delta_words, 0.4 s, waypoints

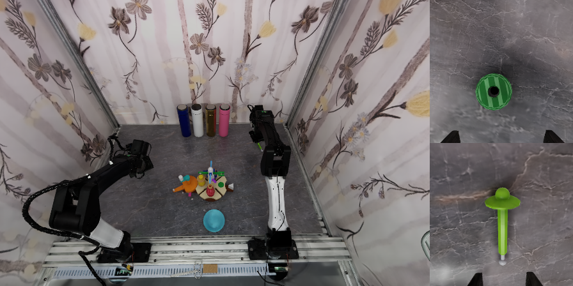R 262 802 687, 21 96 21, 94 -26 24, 34. L -371 792 499, -26 85 46, 85 -2 53, 66. Camera 877, 0 77 64, 100 0 0

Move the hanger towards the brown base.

R right 0 open 1 L left 11 down 15 away 2 tipnear 2 open 1
